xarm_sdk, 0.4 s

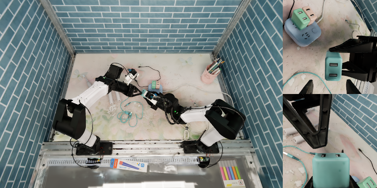R 283 0 129, 66 69 -29, 74 -54 41, 41. L 287 55 164, 7 -80 -60, -64 -50 58, 47. Camera -157 50 930, 49 -2 -87, -2 -100 1
right.set_servo_cartesian([283.4, -0.5, 129.4, 125.2, -60.2, 105.0])
right.set_gripper_position(374)
left.set_servo_cartesian([286.8, 55.0, 163.6, 135.8, -33.2, -24.2])
left.set_gripper_position(429)

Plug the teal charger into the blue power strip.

right.set_gripper_position(0)
left.set_servo_cartesian([288.8, 43.3, 162.8, 135.1, -35.3, -23.7])
